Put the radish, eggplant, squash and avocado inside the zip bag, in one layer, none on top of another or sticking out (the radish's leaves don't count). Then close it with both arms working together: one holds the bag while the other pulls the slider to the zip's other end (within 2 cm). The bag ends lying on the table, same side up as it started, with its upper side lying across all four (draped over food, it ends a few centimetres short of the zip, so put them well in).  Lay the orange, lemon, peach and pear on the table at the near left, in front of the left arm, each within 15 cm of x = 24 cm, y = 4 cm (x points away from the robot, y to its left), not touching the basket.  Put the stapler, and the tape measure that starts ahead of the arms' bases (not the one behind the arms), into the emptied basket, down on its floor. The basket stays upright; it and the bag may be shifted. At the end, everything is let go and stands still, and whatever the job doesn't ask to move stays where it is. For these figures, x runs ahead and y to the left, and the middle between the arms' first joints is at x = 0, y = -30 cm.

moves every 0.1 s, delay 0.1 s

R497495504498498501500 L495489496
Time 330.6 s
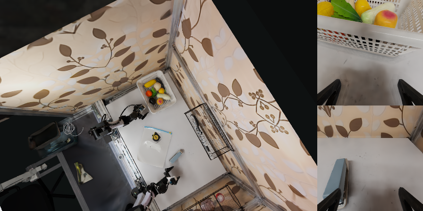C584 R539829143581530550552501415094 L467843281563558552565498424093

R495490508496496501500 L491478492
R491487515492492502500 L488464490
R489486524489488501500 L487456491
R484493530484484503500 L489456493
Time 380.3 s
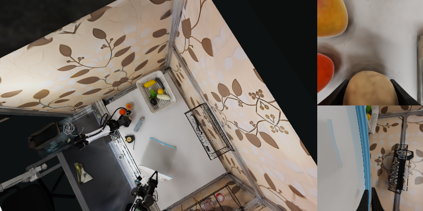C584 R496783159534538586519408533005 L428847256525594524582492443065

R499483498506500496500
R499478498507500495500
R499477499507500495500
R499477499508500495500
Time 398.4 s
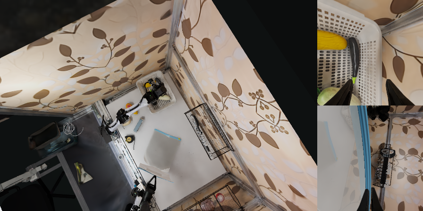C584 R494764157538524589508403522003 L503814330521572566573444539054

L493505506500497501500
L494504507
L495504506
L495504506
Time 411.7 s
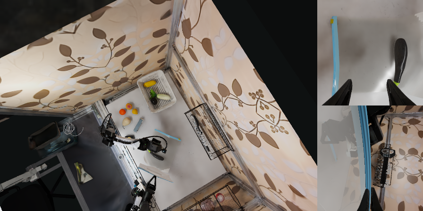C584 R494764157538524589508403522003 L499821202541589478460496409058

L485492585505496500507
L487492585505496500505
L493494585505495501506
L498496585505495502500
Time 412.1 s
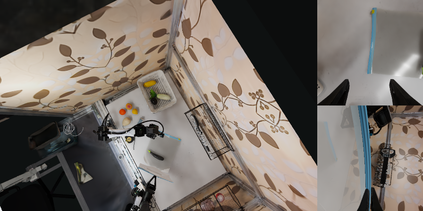C584 R494764157538524589508403522003 L495815237546588489471503404067

L508496585505497500500
L516502585505498500500
L518515585504499502500
L518522584504499504500
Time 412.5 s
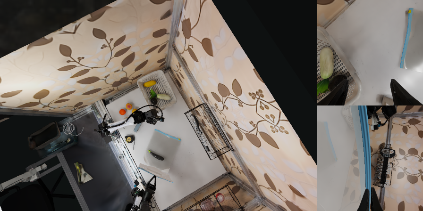C584 R494764157538524589508403522003 L498808267551586501481512403069

L518521578503500503500
L518518573503500502500
L515517561502501501500
L513518552501501502500
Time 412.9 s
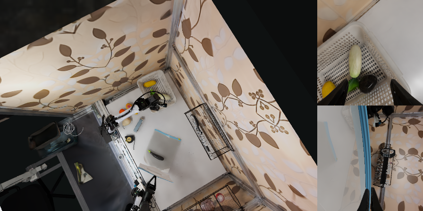C584 R494764157538524589508403522003 L503809295552585509486519403069

L510520539499501503500
L510522531498501503500
L506526519496501505500
L504528512494501506500
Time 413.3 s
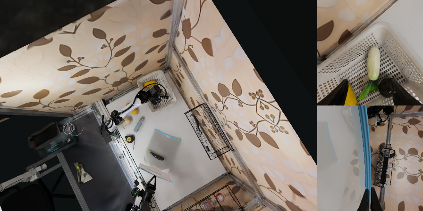C584 R494764157538524589508403522003 L506808306553584513487523404069

L502527505494501506500
L501526500494501505500
L500525498495501504500
L501523499495501503500
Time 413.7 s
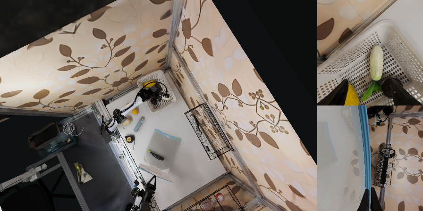C584 R494764157538524589508403522003 L506810309551585512486522403069

L502523499495501503500
L502523499495501503500
L501521500496500503500
L501516500497500502500
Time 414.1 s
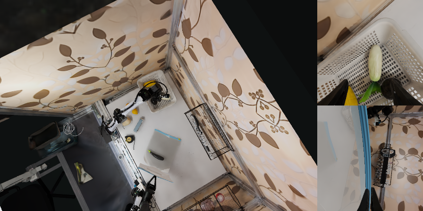C584 R494764157538524589508403522003 L507814308550586509485519403069

L500507500
hold
hold
hold
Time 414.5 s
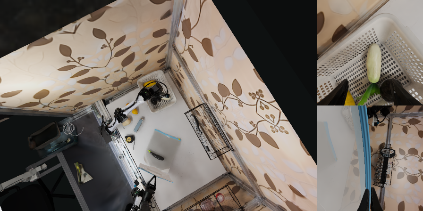C584 R494764157538524589508403522003 L507815308549587508485517403069

hold
hold
hold
L501498501
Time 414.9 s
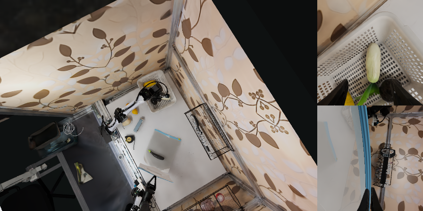C584 R494764157538524589508403522003 L506816308549587507485517403069

L501498501
L501498501
L501498501
L501509501499500502500
L501520501498500504500
L501539502496500506500
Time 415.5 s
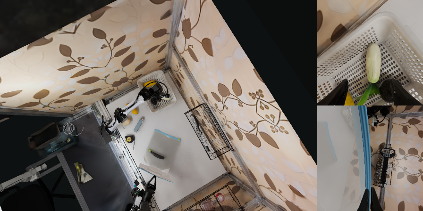C584 R494764157538524589508403522003 L507817308548587507485516403069

L501553502495500509500
L503557502495500509500
L504556502496499508500
L508547501498500506500
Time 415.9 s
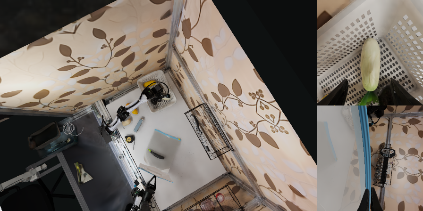C584 R494764157538524589508403522003 L507833309541591501484509402069

L512538501499500504500
L513530501
L513524501
L511515501
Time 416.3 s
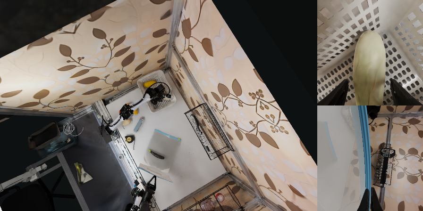C584 R494764157538524589508403522003 L508846310537593499484505401069

L511508500
L509504499
L507503499
L505502499502499502495
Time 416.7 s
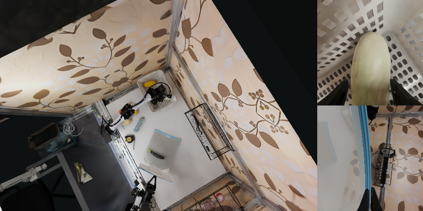C584 R494764157538524589508403522003 L510847310538592499484506402069

L504502499501499502495
L503503498501500502490
L501504496500500503490
L499504496500500503490
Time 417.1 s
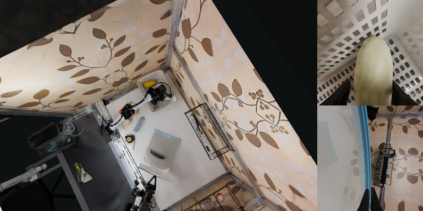C584 R494764157538524589508403522003 L511847310539592501484507402057

L499503497500500502490
L498501499500499501490
L498501500500499501490
L498501500500500501490
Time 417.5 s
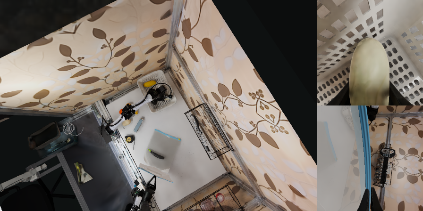C584 R494764157538524589508403522003 L512848310537593501484507402049

L498500500500500501490
L499500500500500500490
L499500500500500500495
L499500500500500500495
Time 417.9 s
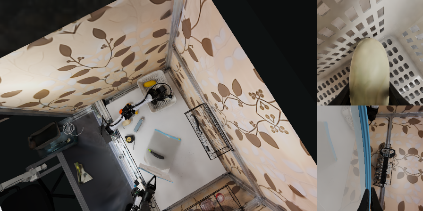C584 R494764157539524589508403522003 L511848310537593501484507402047

L497487500501500498495
L494473500502500497505
L493451499504500493500
L494430498506501490500
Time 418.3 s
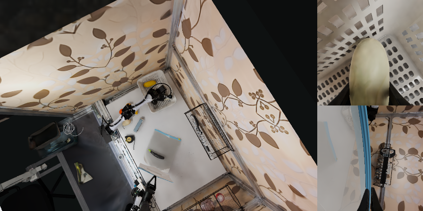C584 R494764157539524589508403522003 L510847309537593501484507402048

L500403500511501483500
L505383504514501478500
L507383485513502478500
L508391467511503481500
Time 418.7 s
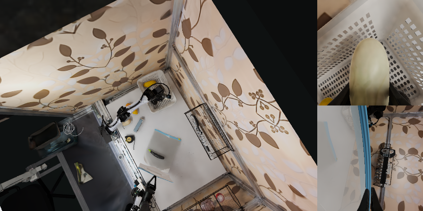C584 R494764157539524589508403522003 L509822308548587509486518403048

L508425437503504490500
L509454414497505498500
L506480400492505506500
L501491400490503509500
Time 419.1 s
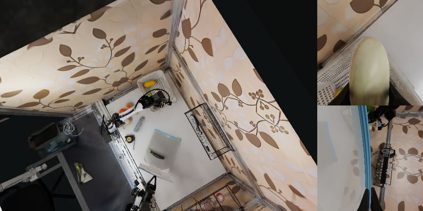C584 R494764157539524589508403522003 L513805289554584508481521404048

L496491405490501510500
L494487408491500509500
L494482408492500507500
L497477408493500504500
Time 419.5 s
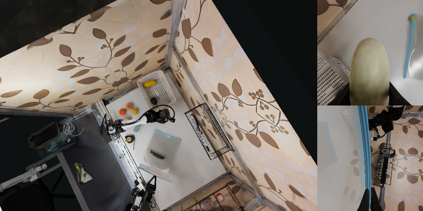C584 R494764157539524589508403522003 L514808251539592494471506405048

L499482409494500501500
L500492410495500501500
L501508413496500501500
L502518415497500501500
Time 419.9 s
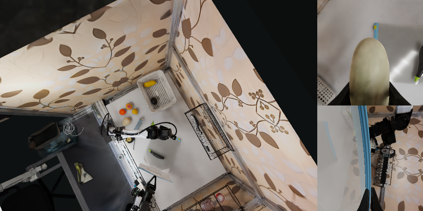C584 R494764157539524589508403522003 L514805219535593487465500407048

L506530417497500501500
L510538418497499501500
L513548430497498500500
L513553441498498499500
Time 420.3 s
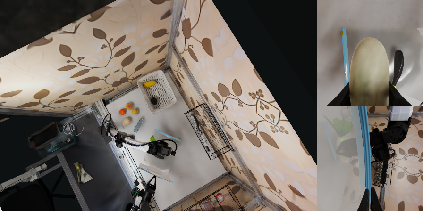C584 R494764157539524589508403522003 L512817190529594484460497409048

L512553466498497497500
L514550485498496495500
L515543499498496494500
L518533500498497493500
